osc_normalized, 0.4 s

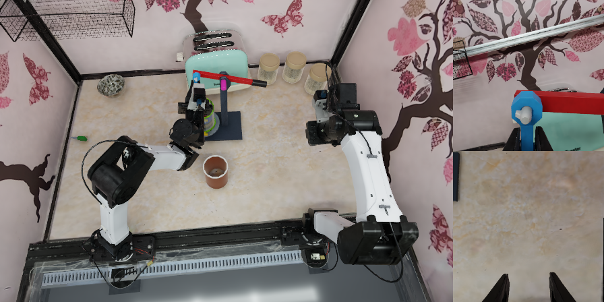R 256 -326 214, 42 0 -91, 2 -100 1, 40. L 442 30 263, 96 -7 28, 0 -97 -23, 13. Camera -133 -28 915, 45 -3 -89, -8 -100 -1

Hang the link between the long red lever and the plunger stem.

[0.000, 0.000, 0.000, 0.000, 0.000, 0.000, 0.16, -0.002, -0.032, -0.004, -0.196, -0.003, -0.013, 1.00]
